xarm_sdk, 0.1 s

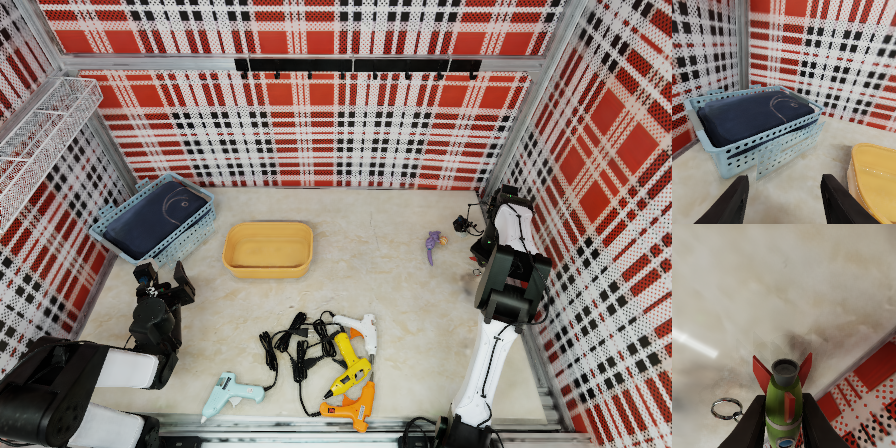R 459 -491 40, 8 -12 -99, 65 -75 14, 24. L 354 321 150, 96 28 -6, 29 -95 11, 51. Camera -116 -71 894, 64 -1 -77, 0 -100 1
right.set_servo_cartesian([458.8, -490.8, 39.7, 171.7, 1.3, 40.6])
right.set_gripper_position(233)
left.set_servo_cartesian([354.1, 320.8, 149.8, 117.7, -83.0, 79.1])
left.set_gripper_position(500)

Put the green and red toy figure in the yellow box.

right.set_servo_cartesian([449.9, -469.1, 67.0, 174.7, 0.4, 39.3])
right.set_gripper_position(0)
left.set_servo_cartesian([352.8, 294.5, 143.7, 132.5, -77.5, 61.9])
left.set_gripper_position(490)
